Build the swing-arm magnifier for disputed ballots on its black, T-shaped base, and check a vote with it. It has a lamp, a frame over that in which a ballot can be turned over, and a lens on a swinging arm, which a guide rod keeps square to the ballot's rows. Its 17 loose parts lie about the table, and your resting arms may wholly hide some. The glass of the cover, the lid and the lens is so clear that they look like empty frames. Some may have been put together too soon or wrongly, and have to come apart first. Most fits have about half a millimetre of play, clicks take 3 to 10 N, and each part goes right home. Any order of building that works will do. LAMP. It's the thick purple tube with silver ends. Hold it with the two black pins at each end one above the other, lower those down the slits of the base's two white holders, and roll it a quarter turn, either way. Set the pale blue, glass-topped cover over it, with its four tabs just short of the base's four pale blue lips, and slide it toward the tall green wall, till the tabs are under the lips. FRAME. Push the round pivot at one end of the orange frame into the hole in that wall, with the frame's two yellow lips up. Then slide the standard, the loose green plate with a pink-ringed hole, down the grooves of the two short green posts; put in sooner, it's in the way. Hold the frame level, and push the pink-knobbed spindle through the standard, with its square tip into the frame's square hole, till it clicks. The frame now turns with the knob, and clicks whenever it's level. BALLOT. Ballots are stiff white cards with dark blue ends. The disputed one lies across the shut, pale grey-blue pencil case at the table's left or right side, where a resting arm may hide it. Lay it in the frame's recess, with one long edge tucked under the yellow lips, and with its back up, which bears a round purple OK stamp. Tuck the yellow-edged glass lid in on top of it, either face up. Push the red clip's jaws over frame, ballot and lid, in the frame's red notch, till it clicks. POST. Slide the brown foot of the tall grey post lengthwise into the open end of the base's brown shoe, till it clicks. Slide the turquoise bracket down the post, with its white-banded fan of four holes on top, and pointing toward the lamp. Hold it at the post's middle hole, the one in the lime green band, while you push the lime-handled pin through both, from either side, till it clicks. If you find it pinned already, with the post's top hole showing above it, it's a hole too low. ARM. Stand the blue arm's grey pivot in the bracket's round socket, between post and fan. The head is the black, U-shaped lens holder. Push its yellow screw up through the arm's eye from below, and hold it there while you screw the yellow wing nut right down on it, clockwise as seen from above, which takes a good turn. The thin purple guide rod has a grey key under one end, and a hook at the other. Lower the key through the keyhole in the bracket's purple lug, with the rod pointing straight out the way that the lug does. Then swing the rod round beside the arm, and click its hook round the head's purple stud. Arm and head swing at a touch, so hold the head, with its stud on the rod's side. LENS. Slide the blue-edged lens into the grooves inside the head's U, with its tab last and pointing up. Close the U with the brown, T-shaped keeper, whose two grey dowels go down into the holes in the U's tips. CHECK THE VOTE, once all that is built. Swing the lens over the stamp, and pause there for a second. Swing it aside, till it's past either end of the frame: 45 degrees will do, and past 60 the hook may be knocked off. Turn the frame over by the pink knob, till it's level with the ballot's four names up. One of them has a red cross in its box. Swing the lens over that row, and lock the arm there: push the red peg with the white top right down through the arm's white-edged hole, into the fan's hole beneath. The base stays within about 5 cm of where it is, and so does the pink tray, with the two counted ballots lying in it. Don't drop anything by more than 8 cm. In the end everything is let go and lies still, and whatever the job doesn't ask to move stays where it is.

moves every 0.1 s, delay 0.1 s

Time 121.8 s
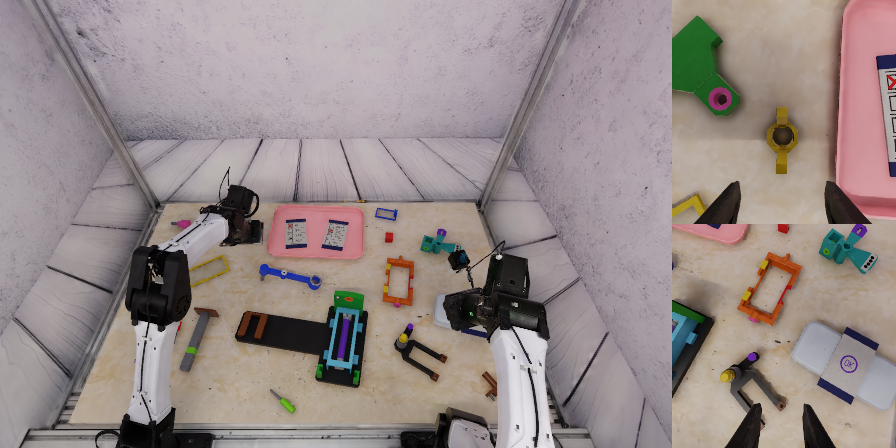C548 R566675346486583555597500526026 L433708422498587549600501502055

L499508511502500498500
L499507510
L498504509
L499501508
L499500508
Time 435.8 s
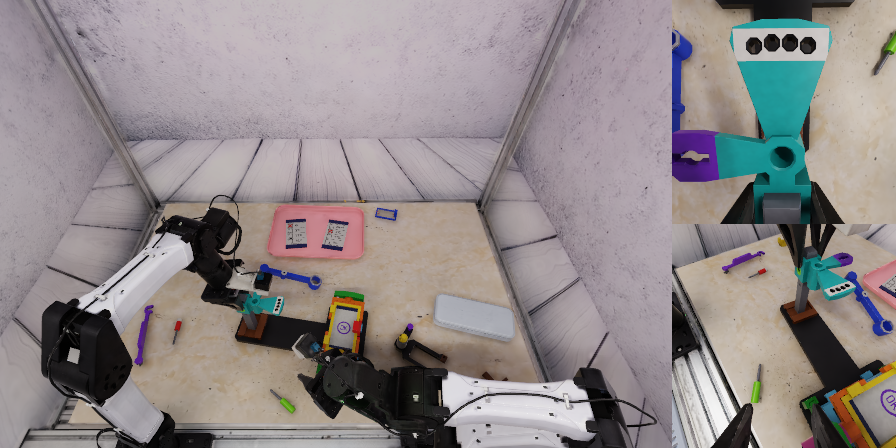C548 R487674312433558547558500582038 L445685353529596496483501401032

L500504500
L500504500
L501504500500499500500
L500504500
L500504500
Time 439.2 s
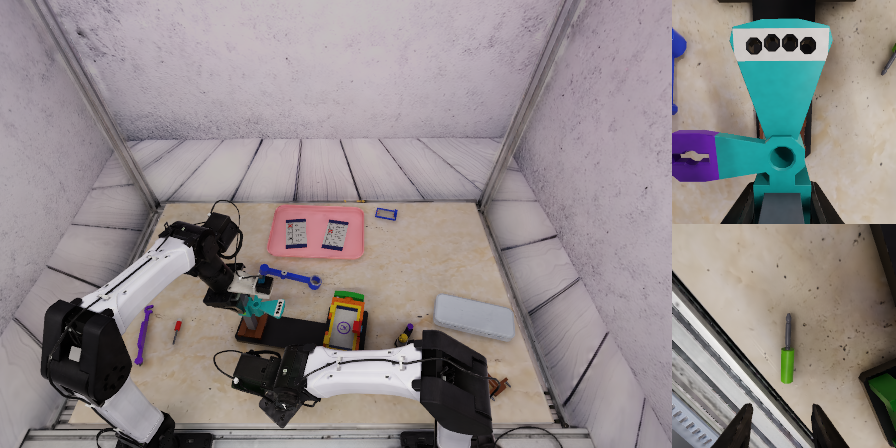C548 R474704304483598511561502580038 L445688353529596496484501401032

R509515498497502493500
R510515499498501494500
R510516499499501494500
R510518499499501494500
R511520499499500494500
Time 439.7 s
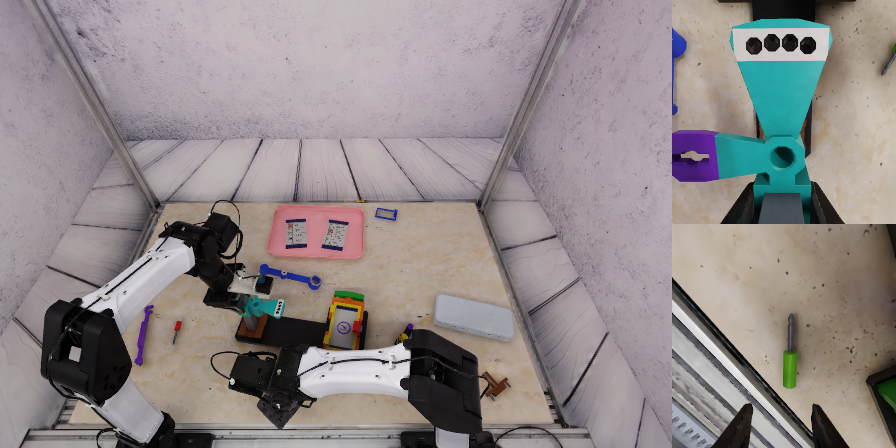C548 R473706304484598509561502579038 L445688353529596496484501401032

R512518499499500494500
R512515499499500494500
R511513499499501494500
R512512499499501494500
R512512499499501494500
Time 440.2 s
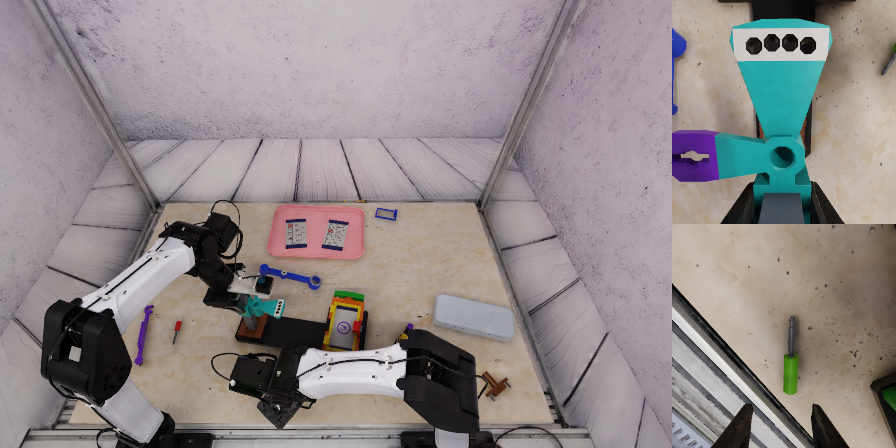C548 R473708304484598509561502579038 L445688353529596496484501401032

R512512499499500494500
R511511499499500494500
R509507499499500495500
R506503500
R504500501
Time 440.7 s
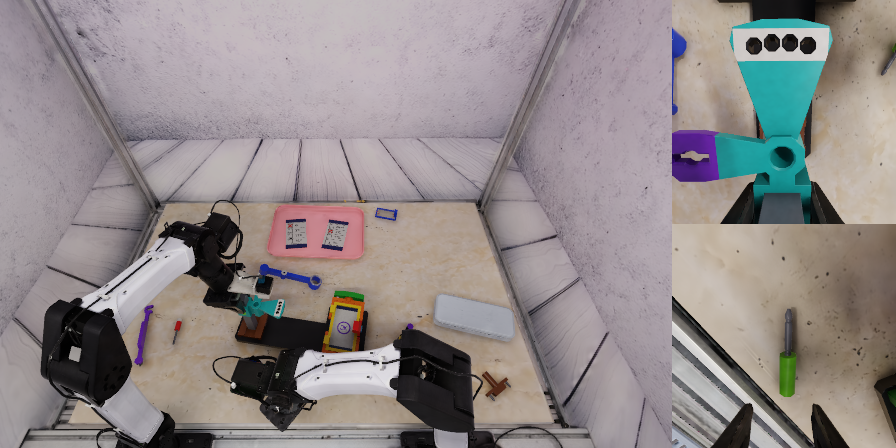C548 R474711303488599509561500579038 L445688353529596496484501401032

R503500501
R502500500
hold
hold
hold
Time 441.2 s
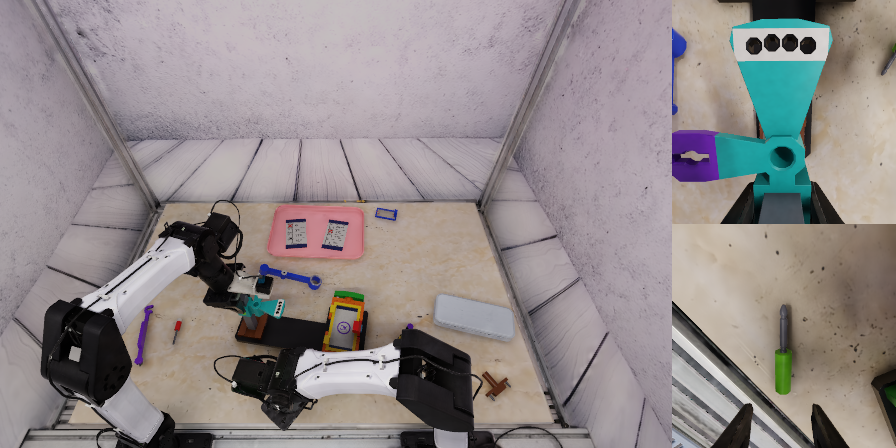C548 R475711304490599508562500579038 L445688353529596496484501401032

hold
R498505500
R496510501500499501500
R496515501
R497516501
R496513501
R494510502
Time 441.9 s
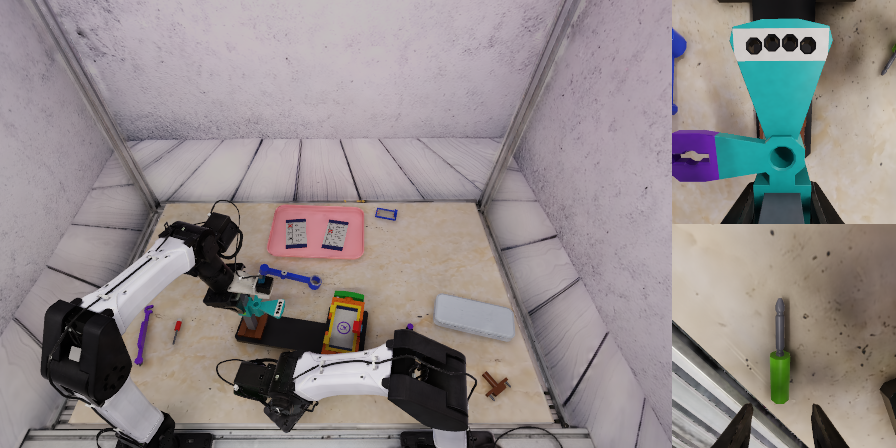C548 R477715303492599508561498579038 L445688353529596496484501401032

R494508502
R494507502
R495507502500500502500
R494508502
R495507502
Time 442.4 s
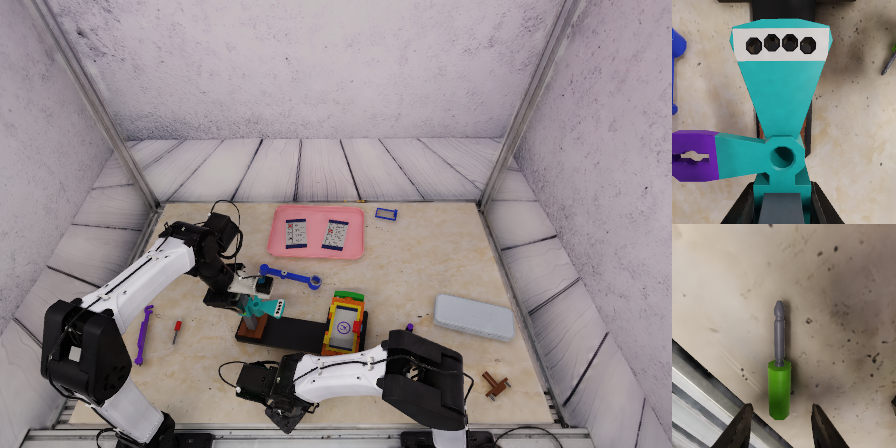C548 R476718303492599508561499579038 L445688353529596496484501401032

R496505502
R496502501
R495501501
R496501501
R496501501500500501462
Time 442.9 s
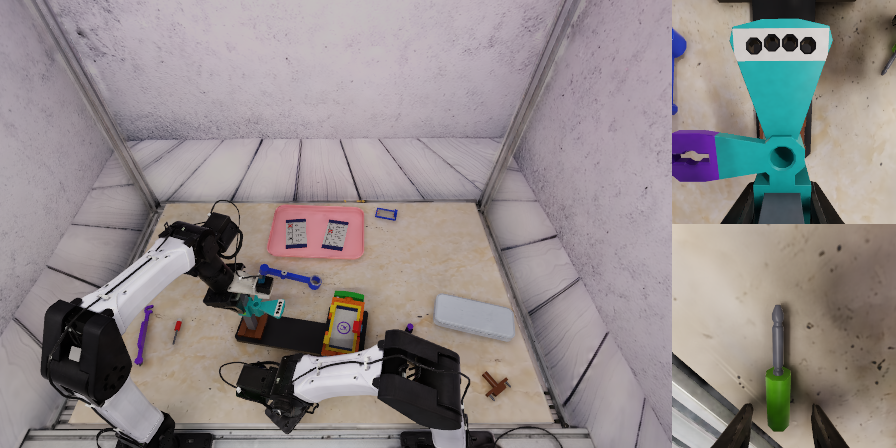C548 R476720304492599508561499579038 L445688353529596496484501401032

R497501501500500501462
R498501500500500501484
R498500500500500501488
R498500500500500500488
R500500500500500500488
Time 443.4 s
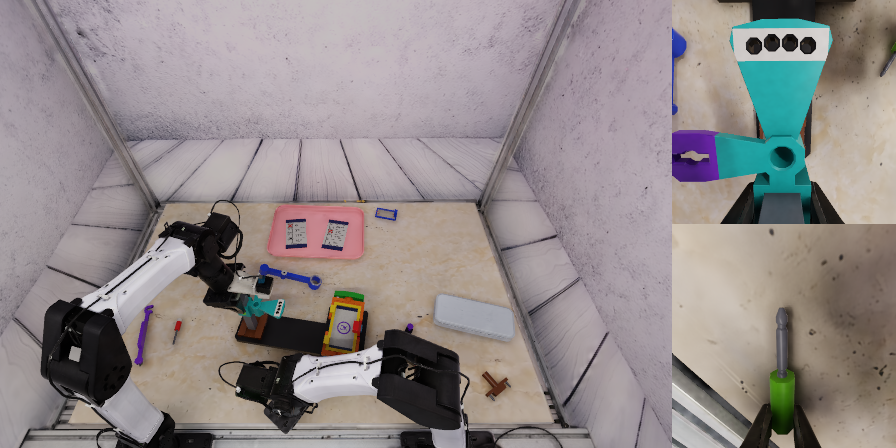C548 R475720304490599508561499579013 L445688353529596496484501401032

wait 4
R501491500
R501481500
R500476500
R499471500
R493470502500497501490
R489471503499494500490
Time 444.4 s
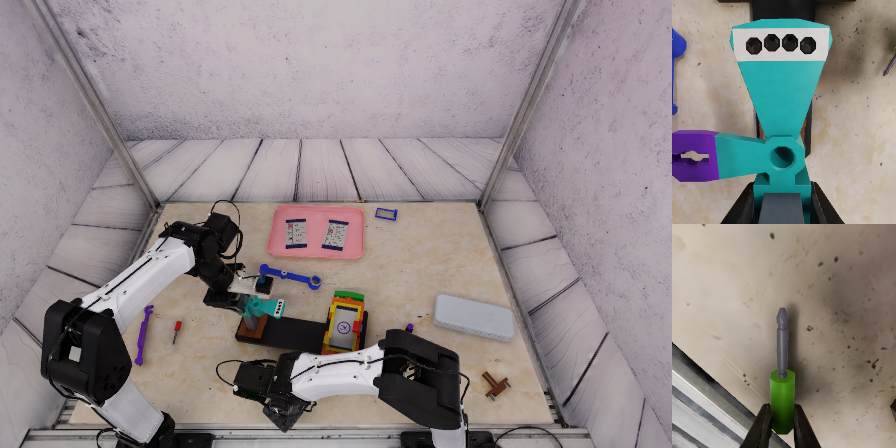C548 R475717304492599508561499579013 L445688353529596496484501401032

R476476508499488500490
R468485511499483499490
R472495510499483497490
R473499510498482497490
R471498511498481498490
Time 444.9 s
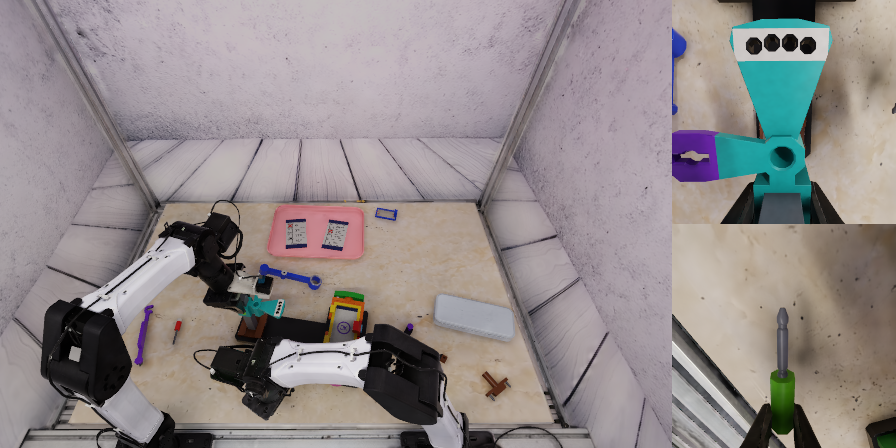C548 R464712308490599507549499587013 L445688353529596496484501401032

R467496512499482499490
R465498514499482500490
R466499514499482500490
R468500514499483501490
R472502513500485501490
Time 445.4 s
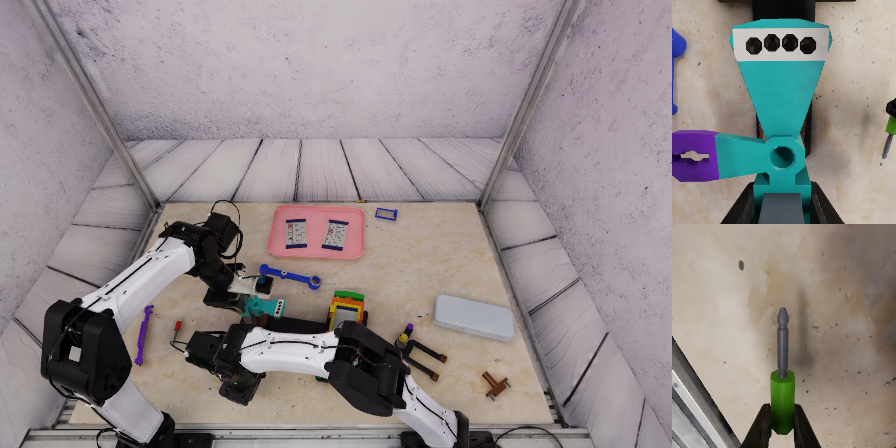C548 R448713315488599505531499595013 L445688353529596496484501401032

R477502509500488501490
R481502506499490500490
R484501504499492500490
R489500503499494500490
R492500500499497500490
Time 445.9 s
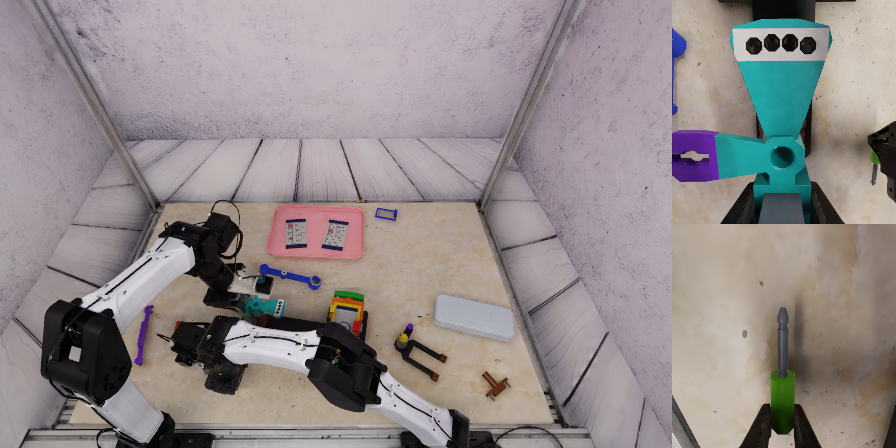C548 R438716320486599504518498598013 L445688353529596496484501401032

R494501499
R492501498
R492501498
R492501497
R492501497
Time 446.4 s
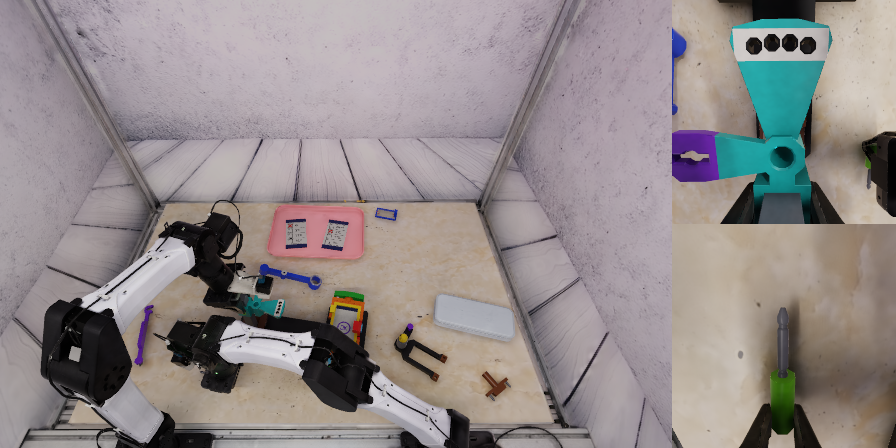C548 R435718321486599504517498599013 L445688353529596496484501401032

R494500496
R496498495
R499497495
R498496495
R498496495
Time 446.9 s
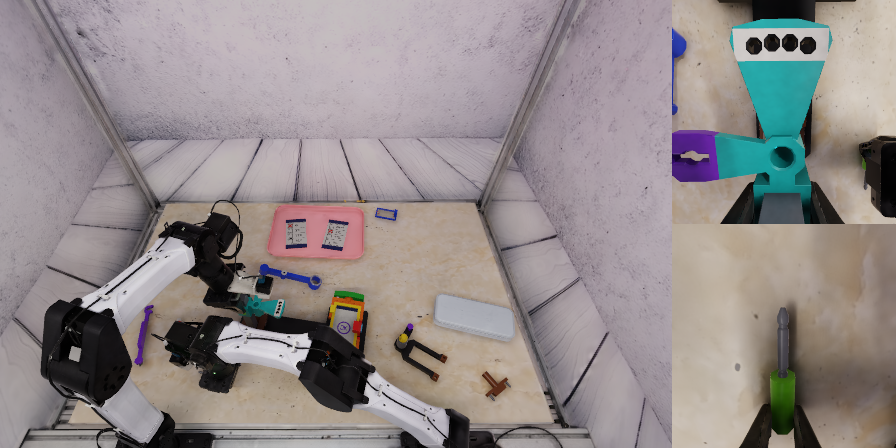C548 R434719321486599504517498599013 L445688353529596496484501401032

R497496495
R498497496
R499498497
hold
R501501498
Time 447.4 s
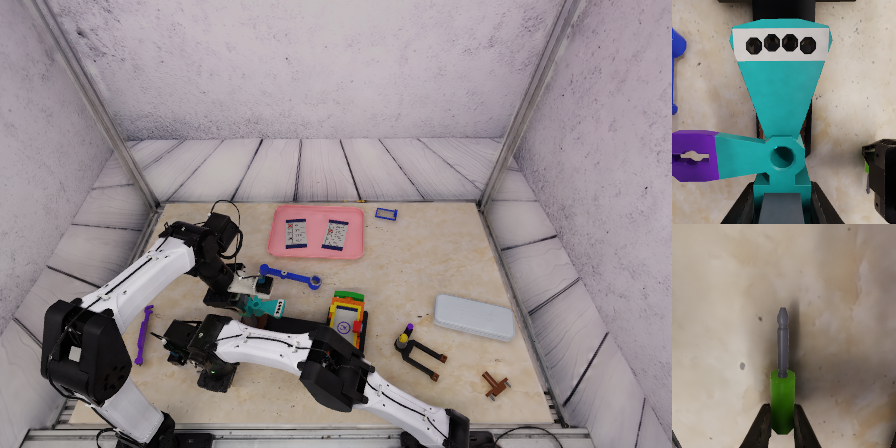C548 R433718321485599503517499599013 L445688353529596496484501401032

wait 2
R499502499500500501490
R498503500
R499504500501499501490
R499503499
R499504499
R498501499
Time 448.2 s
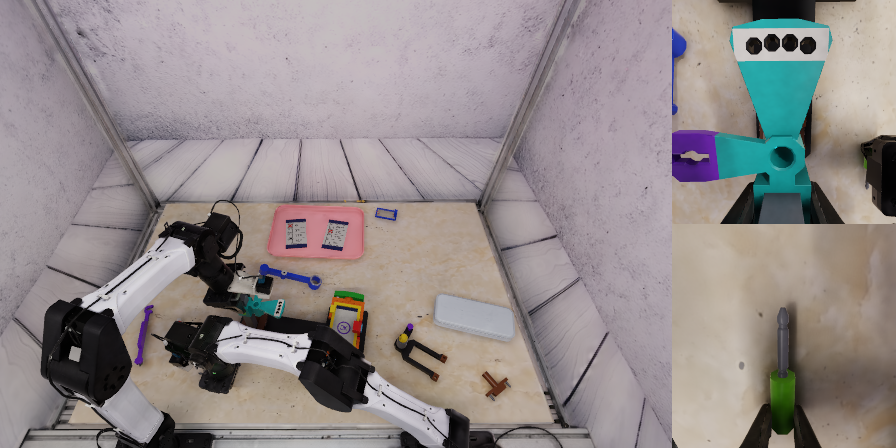C548 R434719321486599503517500599013 L445688353529596496484501401032

R497499500
R498499500
R498499499501499502526
R498498499501499502526
R498498499501499502521
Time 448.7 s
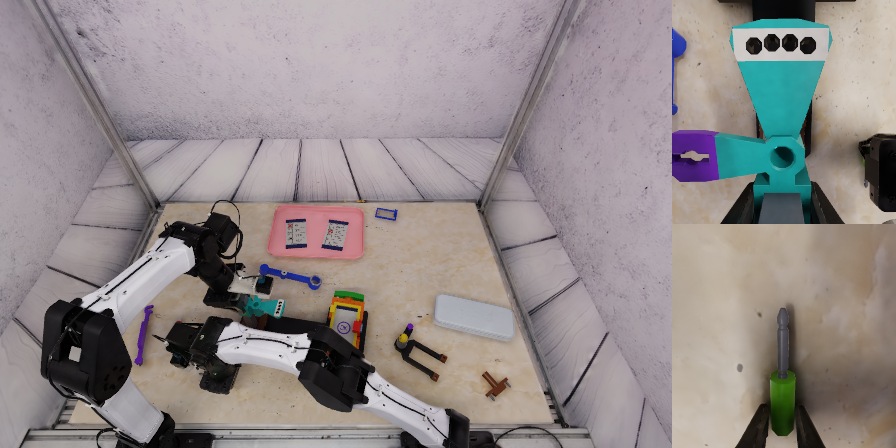C548 R434720321486599503517500599027 L445688353529596496484501401032

R500498499
R500498499
R500498499
R489485504502499509500
R478472509504499517500
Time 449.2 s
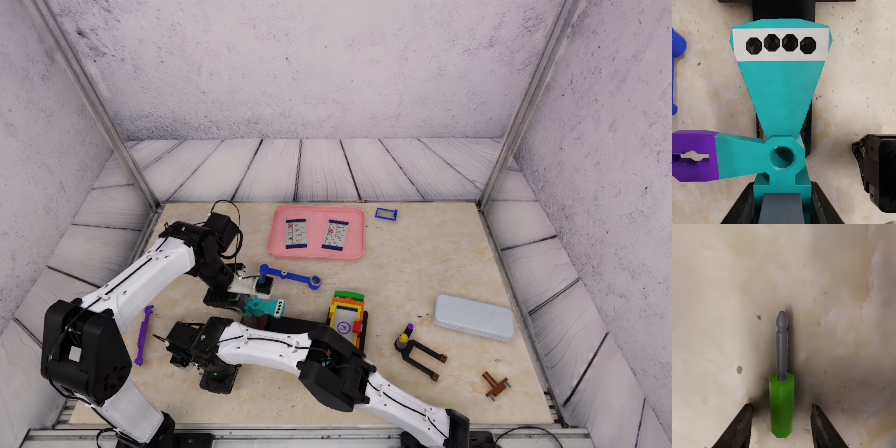C548 R434720321485599503516499599037 L445688353529596496484501401032

R478470509505499525500
R479468509506500531500
R483468509506501535500
R477466511507501538500
R472466513508501540500
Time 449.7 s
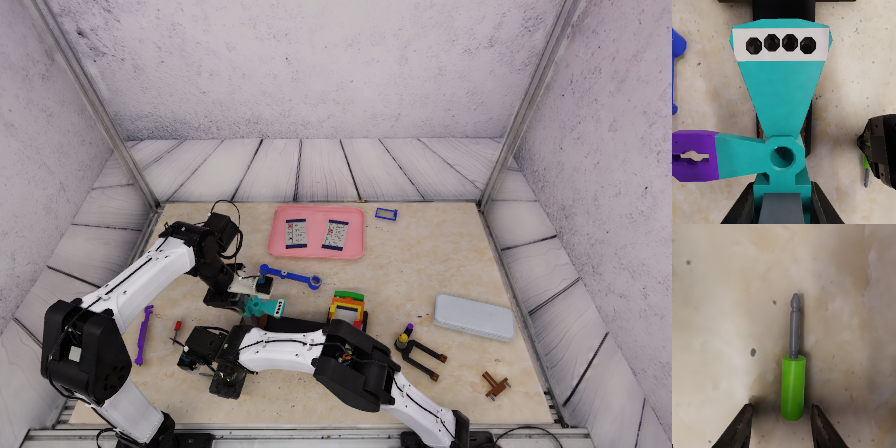C548 R436719318466594505515500599037 L445688353529596496484501401032

R471465516508502541500
R475467516507502539500
R479469516506503537500
R482472515506503534500
R485474514505503530500
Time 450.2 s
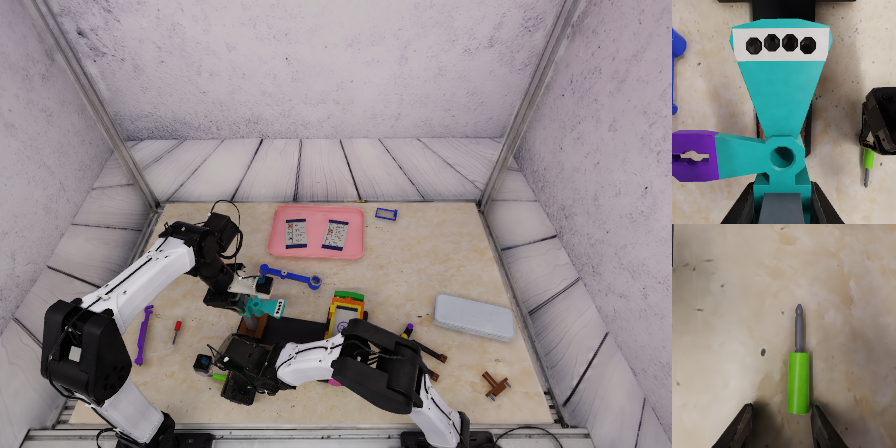C548 R436719318437577509514500599037 L445688353529596496484501401032

R486475513504503525500
R487478513503503521500
R488481512503503519500
R489484511503502518500
R490487511502502517500
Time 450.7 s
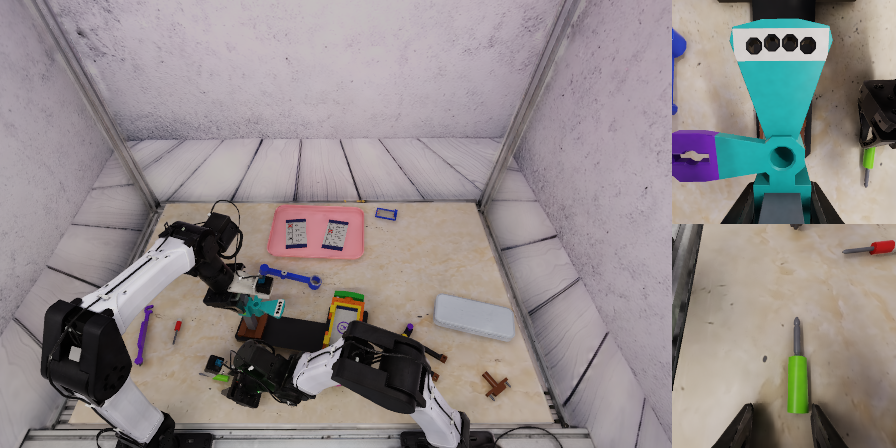C548 R435719318422562511514499599037 L445688353529596496484501401032

R490489511501502514500
R491490512501503510500
R491490511500503508500
R493491511500503507500
R494493511500503505500
